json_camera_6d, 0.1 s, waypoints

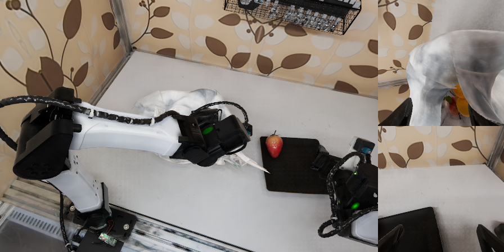R 435 82 710, 29 -57 77, 95 29 -14, 93. L 50 -11 692, 8 -39 92, 11 92 38, 67. Camera 710, 0 -60 -80
{"right": {"position": [0.435, 0.082, 0.710], "rotation": [0.140, -0.767, -0.627, 0.948, 0.287, -0.138], "gripper": 0.093}, "left": {"position": [0.050, -0.011, 0.692], "rotation": [0.991, -0.068, -0.117, 0.108, 0.920, 0.377], "gripper": 0.067}}

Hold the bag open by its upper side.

{"right": {"position": [0.435, 0.082, 0.710], "rotation": [0.140, -0.766, -0.627, 0.948, 0.287, -0.138], "gripper": 0.093}, "left": {"position": [0.043, -0.017, 0.690], "rotation": [0.990, -0.081, -0.112, 0.120, 0.909, 0.400], "gripper": 0.068}}
